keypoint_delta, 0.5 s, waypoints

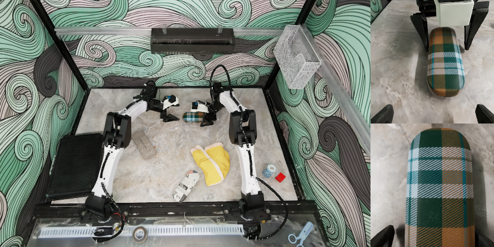R 99 918 655, -51 86 -1, 2 2 100, 83. L -40 889 681, 89 46 4, 1 6 -100, 89. Camera 933, 0 83 56, 100 -1 0

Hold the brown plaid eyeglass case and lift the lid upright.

R509464496508508505514506505 L519524490497489485508504476
